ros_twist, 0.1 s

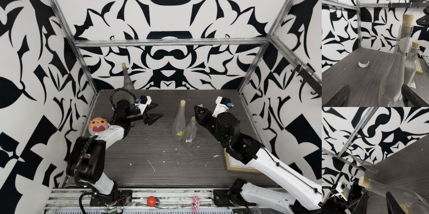R 296 -110 344, 91 37 -21, 10 -68 -73, 26. L 369 72 245, 30 -95 -5, -95 -31 6, 72. Camera -129 54 887, 63 0 -78, 0 -100 -1

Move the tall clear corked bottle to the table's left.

right_twist: {linear: {x: -0.084, y: 0.232, z: -0.029}, angular: {x: -0.34, y: -0.43, z: 0.13}}
right_gripper: {position: 0.026}
left_twist: {linear: {x: -0.060, y: -0.116, z: -0.006}, angular: {x: -0.02, y: 0.01, z: -0.32}}
left_gripper: {position: 0.072}
